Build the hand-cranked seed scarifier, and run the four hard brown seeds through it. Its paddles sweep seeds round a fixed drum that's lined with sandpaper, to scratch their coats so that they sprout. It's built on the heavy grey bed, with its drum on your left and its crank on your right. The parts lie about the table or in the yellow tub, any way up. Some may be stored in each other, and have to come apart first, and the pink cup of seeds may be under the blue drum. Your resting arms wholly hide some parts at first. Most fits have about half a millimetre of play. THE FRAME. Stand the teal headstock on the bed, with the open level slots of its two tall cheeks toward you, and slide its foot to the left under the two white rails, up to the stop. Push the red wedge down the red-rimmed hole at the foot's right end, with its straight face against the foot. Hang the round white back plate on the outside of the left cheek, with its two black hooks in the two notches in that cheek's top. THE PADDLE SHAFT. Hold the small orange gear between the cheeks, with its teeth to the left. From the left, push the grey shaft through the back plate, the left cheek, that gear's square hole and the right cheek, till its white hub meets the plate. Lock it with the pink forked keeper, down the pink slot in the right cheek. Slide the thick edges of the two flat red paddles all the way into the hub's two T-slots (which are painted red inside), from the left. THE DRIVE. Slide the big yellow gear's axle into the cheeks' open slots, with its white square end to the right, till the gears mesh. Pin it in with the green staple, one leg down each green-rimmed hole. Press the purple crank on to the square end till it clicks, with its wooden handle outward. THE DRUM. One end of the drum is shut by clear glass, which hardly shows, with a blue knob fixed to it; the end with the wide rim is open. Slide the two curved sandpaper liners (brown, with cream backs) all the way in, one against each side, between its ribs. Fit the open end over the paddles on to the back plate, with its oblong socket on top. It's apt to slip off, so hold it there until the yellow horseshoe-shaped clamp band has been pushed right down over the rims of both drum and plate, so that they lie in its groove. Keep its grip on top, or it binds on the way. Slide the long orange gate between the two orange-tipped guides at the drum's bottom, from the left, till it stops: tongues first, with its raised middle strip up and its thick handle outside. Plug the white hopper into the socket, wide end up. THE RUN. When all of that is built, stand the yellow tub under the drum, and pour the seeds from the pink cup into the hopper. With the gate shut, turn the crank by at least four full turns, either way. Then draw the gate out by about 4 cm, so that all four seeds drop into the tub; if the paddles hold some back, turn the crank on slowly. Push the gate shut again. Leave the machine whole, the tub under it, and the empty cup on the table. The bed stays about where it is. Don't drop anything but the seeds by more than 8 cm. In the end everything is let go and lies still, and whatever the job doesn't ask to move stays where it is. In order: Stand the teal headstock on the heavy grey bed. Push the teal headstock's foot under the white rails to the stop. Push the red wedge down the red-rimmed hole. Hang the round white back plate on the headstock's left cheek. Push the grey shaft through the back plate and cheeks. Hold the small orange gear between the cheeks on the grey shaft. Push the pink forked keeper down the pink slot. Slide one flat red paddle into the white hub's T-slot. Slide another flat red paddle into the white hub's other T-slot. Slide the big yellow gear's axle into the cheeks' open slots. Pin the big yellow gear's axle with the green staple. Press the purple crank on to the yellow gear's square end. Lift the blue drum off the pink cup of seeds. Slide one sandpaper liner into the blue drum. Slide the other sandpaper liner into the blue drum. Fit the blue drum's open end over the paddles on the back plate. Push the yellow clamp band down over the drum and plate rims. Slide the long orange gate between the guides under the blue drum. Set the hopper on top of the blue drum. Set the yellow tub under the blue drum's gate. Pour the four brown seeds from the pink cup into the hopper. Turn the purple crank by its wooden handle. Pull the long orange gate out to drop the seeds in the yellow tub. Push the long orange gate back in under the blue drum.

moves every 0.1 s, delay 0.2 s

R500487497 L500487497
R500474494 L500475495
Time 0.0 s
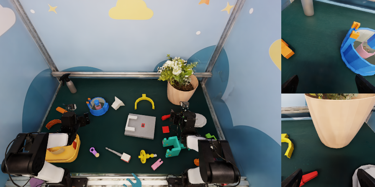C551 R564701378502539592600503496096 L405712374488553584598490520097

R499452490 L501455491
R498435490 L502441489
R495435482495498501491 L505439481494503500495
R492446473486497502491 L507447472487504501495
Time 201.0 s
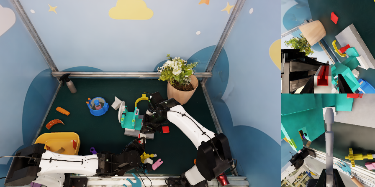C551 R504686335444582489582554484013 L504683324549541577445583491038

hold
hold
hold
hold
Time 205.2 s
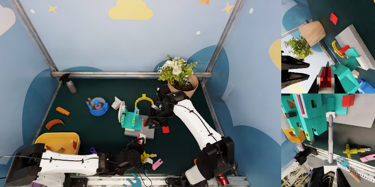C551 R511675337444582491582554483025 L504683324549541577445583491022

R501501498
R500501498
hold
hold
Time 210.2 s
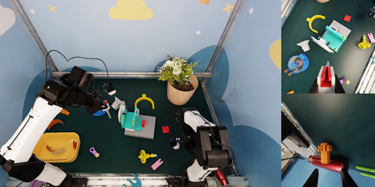C551 R578709316537581455526537589040 L460645349546582534548508413022

R505498490495498497500 L495512490479491488490
R504497493496498498500 L499511488482495491490
R502497494497499499500 L499510488483496492490
R501498496 L498509488484496492490
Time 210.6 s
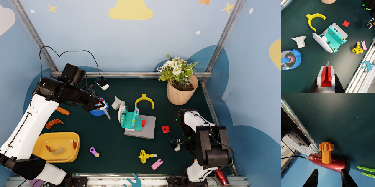C551 R579709314540579454525539589040 L456645351552580530559491420022

R500499497 L495508490484495491490
R499499498 L495507491484494491490
L497508489485496492490
L501509488487498494490
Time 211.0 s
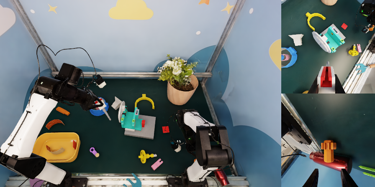C551 R580709313542578453524541588040 L455645351556578528563482424022

L503509487488500496490
L503510487489501497490
L502510488490501497490
L502509488491501497490
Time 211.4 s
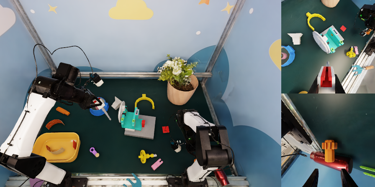C551 R580708313542577452524541588040 L454645351558577527565477427022

L502509490492501498490
L501506492494501499490
L501502495497500499490
L500501498
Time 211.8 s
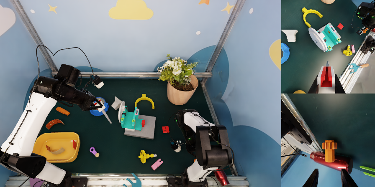C551 R580708313542577452524541588040 L454647349559578522564472428022

hold
hold
hold
L494498504497495496490
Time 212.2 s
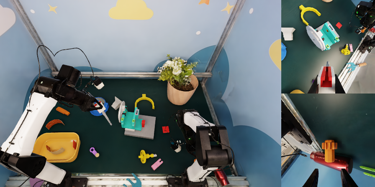C551 R580708313542577452524541588040 L454647348560578519563469429022

L488495506492491491490
L484493508489487487490
L485492507487486485490
L488491506486487484490
L488490505486487482490
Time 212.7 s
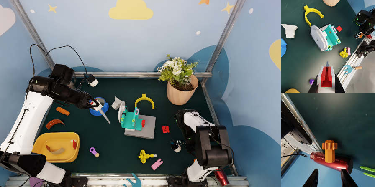C551 R579709313541578452524541588040 L449646351564574521568459439022

L487489505486487482490
L486487505487487481490
L486485504487487480490
L486485505487487480490
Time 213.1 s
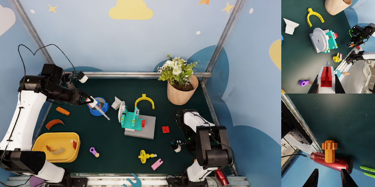C551 R579709313541578452524541588040 L443643353571566524569442457022

L485484504487488479490
L484484505487488478490
L483483504488488478490
L482482504488488478490
